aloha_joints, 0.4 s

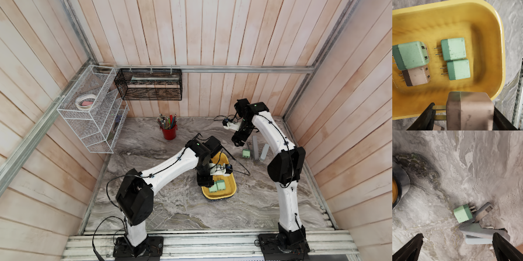R joints 16 132 135 -85 3 -39, 453 -177 153, 13 1 -99, 81 -57 11, 86. L joints -46 105 91 -67 11 44, 238 6 138, -4 -24 -97, -100 2 3, 62. Camera -83 71 880, 63 -2 -77, -2 -100 0
[-0.810, 1.839, 1.591, -1.169, 0.193, 0.760, 0.66, 0.287, 2.297, 2.349, -1.478, 0.045, -0.681, 0.93]

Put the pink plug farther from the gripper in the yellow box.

[-0.852, 1.864, 1.587, -1.069, 0.150, 0.541, 0.22, 0.276, 2.527, 2.369, -1.496, 0.318, -1.201, 0.95]
